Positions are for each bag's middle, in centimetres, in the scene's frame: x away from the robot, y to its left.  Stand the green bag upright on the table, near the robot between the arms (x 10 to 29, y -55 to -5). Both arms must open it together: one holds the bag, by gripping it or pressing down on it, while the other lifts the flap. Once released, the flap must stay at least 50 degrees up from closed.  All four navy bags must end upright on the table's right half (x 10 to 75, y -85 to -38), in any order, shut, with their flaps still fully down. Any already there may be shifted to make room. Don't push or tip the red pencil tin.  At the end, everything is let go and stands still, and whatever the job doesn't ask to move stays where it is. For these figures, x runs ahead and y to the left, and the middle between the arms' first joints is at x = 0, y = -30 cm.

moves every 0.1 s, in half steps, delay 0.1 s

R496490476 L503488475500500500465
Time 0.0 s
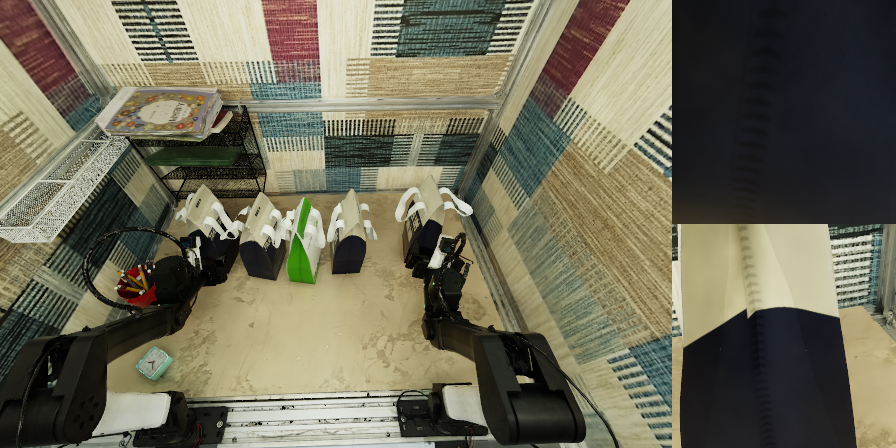C550 R568662363519512598598504481091 L404676361498547588600497503091

R493480450500498500500 L509478449500500500465
R494464438500490500500 L535452422501502501481
R497454441501482499500 L558428414506502503500
R507460473496462496500 L588418427504504504500
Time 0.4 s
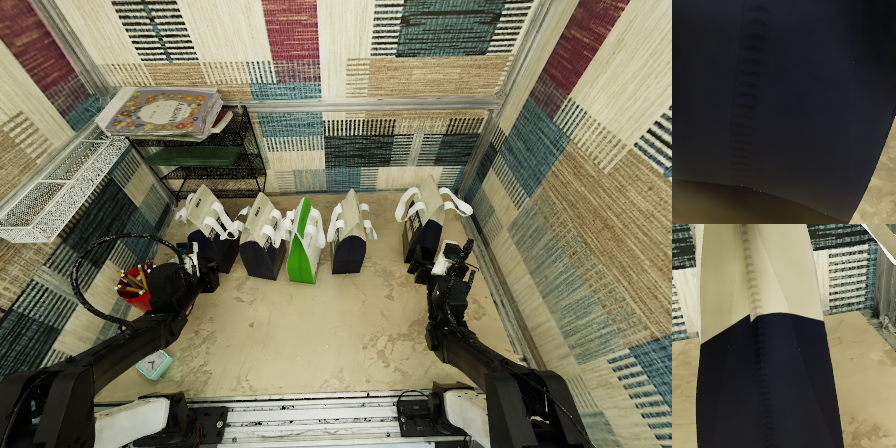C550 R569653354515506599599505485091 L412665350502542591600499499056

R520476497489446494500 L593424441499500504500
R518470513484426493500 L589428459492500506500
R501438516492406494500 L579410475494498508500
R484424513499398493500 L566386485500496508500
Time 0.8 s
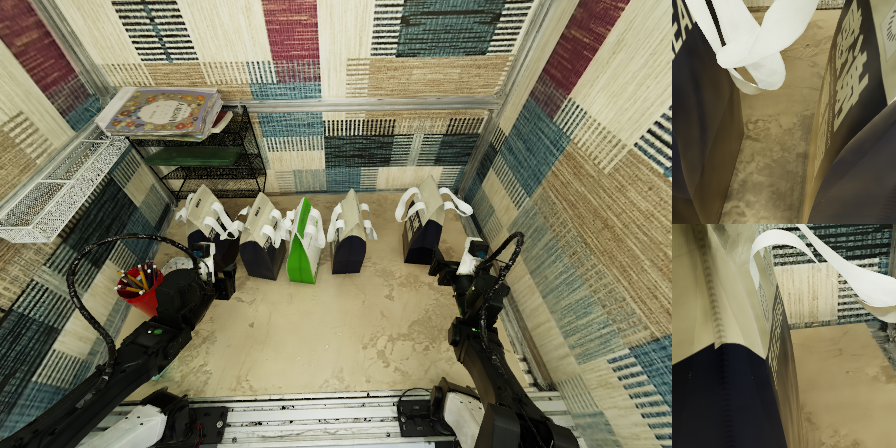C550 R580649355497512599600503502091 L430653344509542591599501490056

R473430507501398493500 L562376489501498510500
R466454500500414494500 L547384499501498510500
R469466491500430497500 L535400504500500511500
R472480486501452499500 L520430506497498511500
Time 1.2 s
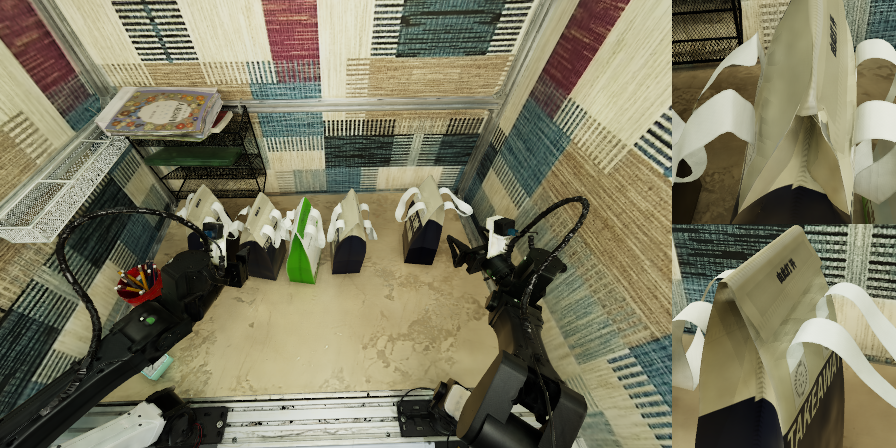C550 R580639358458512590590500543091 L442631345512538592599504485056

R477488486501470499500 L514446506499500510500
R482494490500482500500 L506468503499498507500
R490492496500490500500 L500484500499498507500
R496490499 L497490500
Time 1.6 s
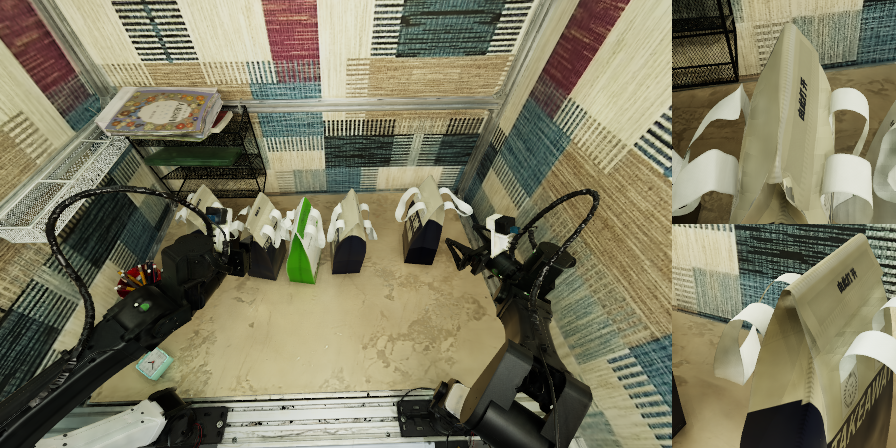C550 R577640356450512586586501550091 L444627345511539591599506485056

R500488500 L497488500
R501490501 L499484501
R501496501 L499480501
L499482501
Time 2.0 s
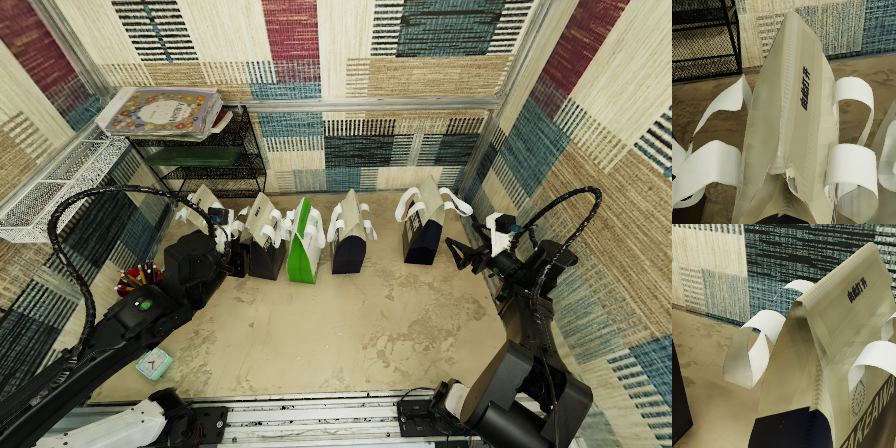C550 R577638356448511585585500552091 L444627345511540591599507485056

L499490501
hold
hold
hold
